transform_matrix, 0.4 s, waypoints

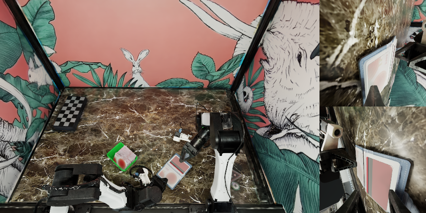R 230 -196 39, -53 61 -59, 44 -39 -81, 45. L 135 -107 20, 61 -59 -52, 39 -35 85, 0. Camera -128 -75 881, 63 -1 -77, 0 -100 1
right matrix: 0.724 0.442 -0.529 0.230 0.687 -0.392 0.612 -0.196 0.063 -0.807 -0.587 0.039; gripper: 0.045
left matrix: 0.688 0.386 0.614 0.135 0.725 -0.349 -0.594 -0.107 -0.015 0.854 -0.520 0.020; gripper: 0.000

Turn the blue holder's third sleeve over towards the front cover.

right matrix: 0.721 0.450 -0.527 0.231 0.690 -0.393 0.608 -0.196 0.066 -0.802 -0.594 0.034; gripper: 0.044
left matrix: 0.692 0.388 0.609 0.139 0.722 -0.368 -0.586 -0.108 -0.003 0.845 -0.535 0.026
